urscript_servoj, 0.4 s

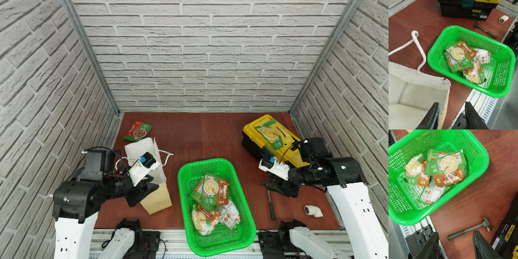R joints 7 56 73 -90 -27 -55, 150 -210 254, 21 49 -85, 91 -41 -1, 40. L joints -4 47 80 -91 35 38, 118 196 315, 39 -61 -69, -81 -59 7, 30. Camera -121 59 883, 63 1 -78, 1 -100 0
servoj([0.1254, 0.9752, 1.2808, -1.5659, -0.4634, -0.9527]) # right
rq_move(139) # right
servoj([-0.0707, 0.8116, 1.3969, -1.5906, 0.6176, 0.6573]) # left
rq_move(168) # left

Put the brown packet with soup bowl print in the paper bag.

rq_move(141) # right
servoj([-0.0744, 0.7284, 1.4086, -1.5958, 0.6815, 0.6808]) # left
rq_move(167) # left
